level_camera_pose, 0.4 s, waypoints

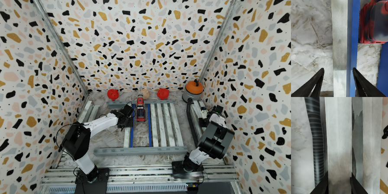R 439 814 448, 7 92 38, 100 -7 -1, 34. L -151 813 441, 3 95 32, 100 -4 3, 67. Camera 891, -1 74 67, 100 1 0
R610703362507592538600493499034 L462703360503595532600496503067

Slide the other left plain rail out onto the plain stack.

R610706362506593537600494500000 L462703360503595532600496503068
